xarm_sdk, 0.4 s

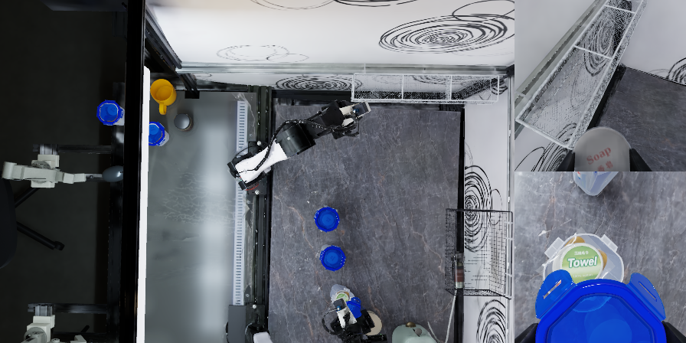R 328 -188 199, 6 38 -92, 86 44 24, 85. L 288 465 461, 76 37 -54, 41 -91 -3, 40. Camera 23 256 2016, -1 2 -100, 100 2 -1
right.set_servo_cartesian([328.2, -188.2, 199.1, 165.4, -17.3, 121.7])
right.set_gripper_position(767)
left.set_servo_cartesian([287.9, 465.0, 460.7, -176.5, -57.3, 21.6])
left.set_gripper_position(360)

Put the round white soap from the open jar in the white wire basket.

right.set_servo_cartesian([328.5, -188.2, 199.5, 165.4, -17.3, 121.7])
right.set_gripper_position(715)
left.set_servo_cartesian([282.4, 478.0, 475.3, -176.7, -60.4, 23.4])
left.set_gripper_position(299)
